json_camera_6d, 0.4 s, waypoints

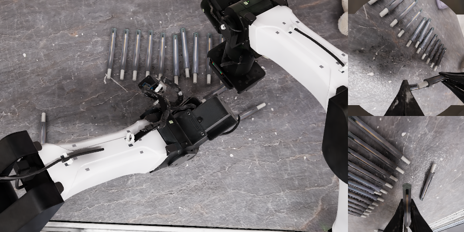R 117 -70 832, -1 34 94, 59 76 -27, 13. L 29 -3 821, 9 -26 96, 73 -64 -24, 0. Camera 838, 0 -33 -94
{"right": {"position": [0.117, -0.070, 0.832], "rotation": [0.811, -0.546, 0.211, 0.585, 0.764, -0.273], "gripper": 0.013}, "left": {"position": [0.029, -0.003, 0.821], "rotation": [-0.681, -0.720, -0.132, 0.727, -0.644, -0.238], "gripper": 0.000}}

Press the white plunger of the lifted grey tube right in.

{"right": {"position": [0.120, -0.071, 0.832], "rotation": [0.809, -0.553, 0.199, 0.588, 0.761, -0.275], "gripper": 0.000}, "left": {"position": [0.029, -0.005, 0.818], "rotation": [-0.680, -0.718, -0.146, 0.729, -0.643, -0.234], "gripper": 0.000}}
